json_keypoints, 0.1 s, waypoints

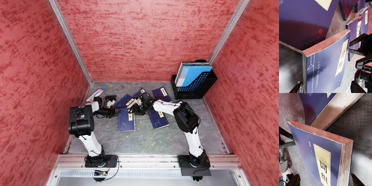R 333 109 69, 0 71 -70, 16 -69 -70, 60. L 325 220 73, 17 -81 -57, -5 -58 81, 60. Camera -119 62 883, 63 -1 -78, 0 -100 1
{"right": {"points": [332.1, 23.1, 152.7, 326.3, 136.4, 96.9, 339.2, 81.0, 40.5]}, "left": {"points": [304.8, 316.5, 141.3, 322.5, 196.6, 105.2, 326.8, 243.0, 40.8]}}

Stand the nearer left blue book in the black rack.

{"right": {"points": [337.6, 32.1, 139.1, 325.9, 147.6, 88.9, 338.8, 95.8, 29.9]}, "left": {"points": [316.2, 312.9, 123.2, 328.9, 191.1, 91.7, 327.4, 234.0, 25.1]}}
